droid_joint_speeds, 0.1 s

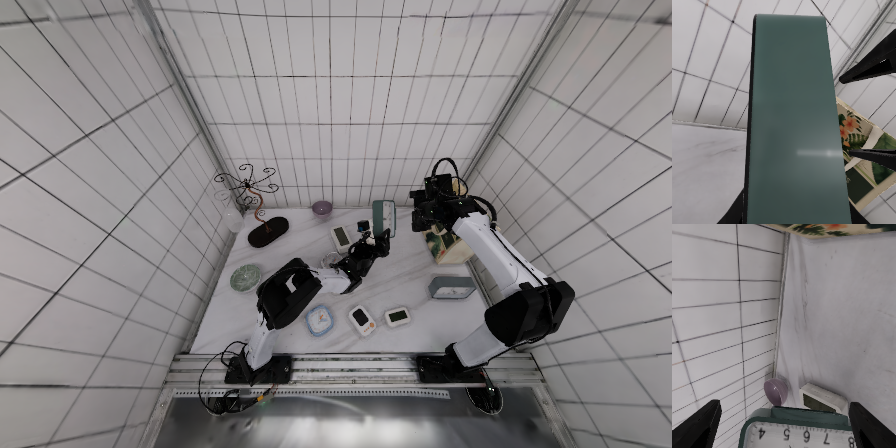R joints 11 97 96 -45 6 93, 459 -231 273, 70 3 -71, -71 -10 -70, 93. L joints -52 121 69 55 -19 -30, 409 -118 216, 84 -54 5, -48 -70 52, 42. Camera -54 60 800, 65 0 -76, 0 -100 0

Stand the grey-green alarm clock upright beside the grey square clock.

[-0.20, -0.21, 0.09, -0.31, -0.13, -0.14, 0.00, 0.10, -0.21, -0.43, -0.03, 0.53, 0.21, 1.00]
